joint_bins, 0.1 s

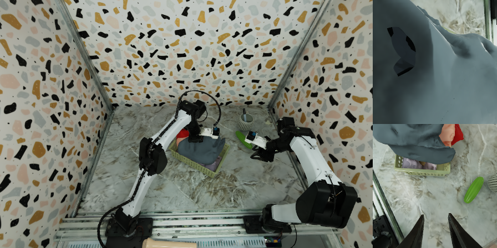R joints -10 80 69 -70 -29 -70, 270 -270 172, 22 45 -87, 89 -46 -1, 44. L joints -36 138 143 -91 22 60, 344 -24 143, -17 -34 -92, -98 15 12, 4. Camera -125 62 875, 64 -2 -77, -2 -100 0

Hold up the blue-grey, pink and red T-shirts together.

128 128 128 128 128 128 121 128 128 128 128 128 128 0
